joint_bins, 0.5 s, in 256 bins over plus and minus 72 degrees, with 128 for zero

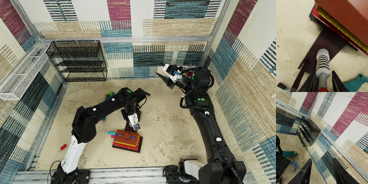R joints 0 69 69 5 -48 -31, 363 -179 446, 67 74 4, 60 -57 56, 43. L joints -48 130 119 -78 -1 112, 302 -22 99, 1 0 -100, -35 93 0, 32. Camera -122 -65 881, 63 0 -77, -3 -100 -2

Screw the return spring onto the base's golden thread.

128 128 128 128 128 128 117 128 128 128 128 129 124 105
